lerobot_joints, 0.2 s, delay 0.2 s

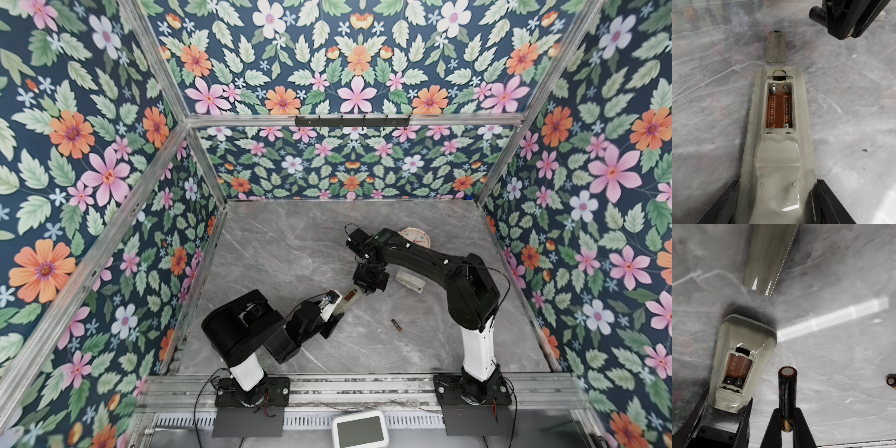R joints 42 116 93 -66 -9 65, 270 -26 74, -11 12 -99, -39 -92 -6, 9. L joints -44 96 9 57 1 0, 231 74 15, 60 -61 -52, -71 -70 0, 49. Camera -127 73 901, 64 0 -77, -1 -100 0
{"right_j1.pos": 42.5, "right_j2.pos": 116.4, "right_j3.pos": 92.9, "right_j4.pos": -66.4, "right_j5.pos": -9.0, "right_j6.pos": 65.2, "right_grip.pos": 10, "left_j1.pos": -44.4, "left_j2.pos": 96.4, "left_j3.pos": 8.5, "left_j4.pos": 57.5, "left_j5.pos": 0.8, "left_j6.pos": -0.4, "left_grip.pos": 52}

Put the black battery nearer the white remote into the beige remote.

{"right_j1.pos": 44.1, "right_j2.pos": 126.9, "right_j3.pos": 109.0, "right_j4.pos": -72.9, "right_j5.pos": -15.7, "right_j6.pos": 85.4, "right_grip.pos": 2, "left_j1.pos": -44.4, "left_j2.pos": 96.4, "left_j3.pos": 8.5, "left_j4.pos": 57.5, "left_j5.pos": 0.8, "left_j6.pos": -0.4, "left_grip.pos": 6}
